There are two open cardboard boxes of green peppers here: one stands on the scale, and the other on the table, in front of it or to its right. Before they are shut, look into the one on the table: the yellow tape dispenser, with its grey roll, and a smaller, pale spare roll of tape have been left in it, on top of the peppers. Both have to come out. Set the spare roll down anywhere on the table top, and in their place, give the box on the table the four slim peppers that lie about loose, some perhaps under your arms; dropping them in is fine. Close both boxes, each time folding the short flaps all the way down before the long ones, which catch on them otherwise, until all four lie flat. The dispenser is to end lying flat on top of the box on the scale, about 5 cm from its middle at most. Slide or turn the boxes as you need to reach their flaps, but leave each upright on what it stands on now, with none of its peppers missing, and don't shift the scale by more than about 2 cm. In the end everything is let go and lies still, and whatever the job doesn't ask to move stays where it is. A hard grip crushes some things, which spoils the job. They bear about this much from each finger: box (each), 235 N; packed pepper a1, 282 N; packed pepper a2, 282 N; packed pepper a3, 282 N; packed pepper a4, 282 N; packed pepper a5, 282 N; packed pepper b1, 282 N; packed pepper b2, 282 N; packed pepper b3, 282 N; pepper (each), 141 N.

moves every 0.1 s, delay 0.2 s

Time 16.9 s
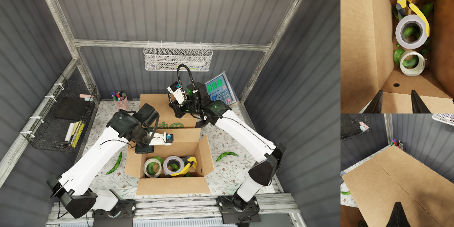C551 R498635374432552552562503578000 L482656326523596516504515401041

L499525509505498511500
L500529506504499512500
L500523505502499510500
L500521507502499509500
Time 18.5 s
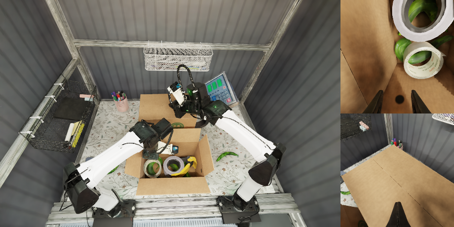C551 R498636374432552552562503578000 L482674329500598522496522403041

L499510499499499504500
L498508499499499503500
L498505500
hold
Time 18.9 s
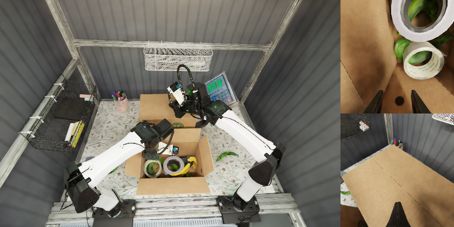C551 R498636374432552552562503578000 L482675329498598522495522402041

hold
hold
hold
L501512500500498498500
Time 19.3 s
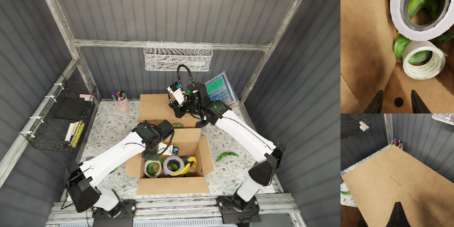C551 R498636374432552552562503578000 L481676329497598522496522402041

L501524500500497496500
L501536501501495495500
L503536503503494491500
L507527506505494490500
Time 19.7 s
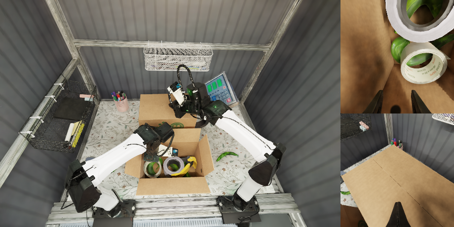C551 R498636374432552552562503578000 L481682329495598520497520402041

L509521508505495489500
L509516509505496490500
L507516507504498492500
L506516506503499493500
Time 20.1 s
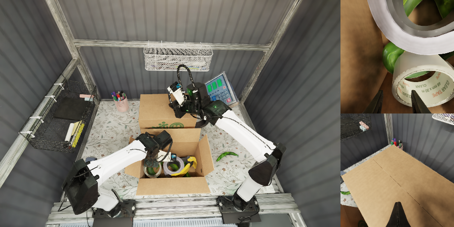C551 R498636374432552552562503578000 L480694328496598521502521402041

L506516506502499494500
L506509505502499494500
L505503505501499495500
L505499504501499496460
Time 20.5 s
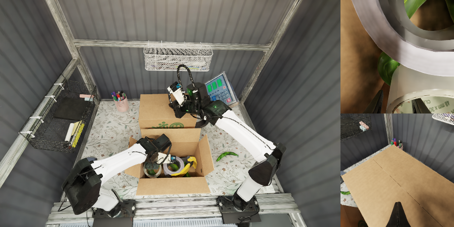C551 R498636374432552552562503578000 L481701329499597523503523403041

L503499503500499497460
L502499501499499497480
L502500500499500497489
L502500500499500498489
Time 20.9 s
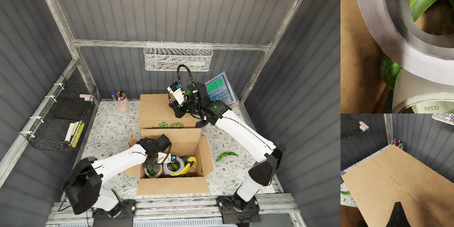C551 R498636374432552552562503578000 L481701330500597525504525403011

L502499499499500498489
L503490499
L504480499
L505467499
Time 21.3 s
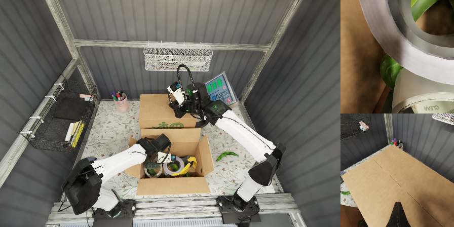C551 R498636374432552552562503578000 L481701330501597524505524403011

L505457501
L503453500
L501454498
L500466497
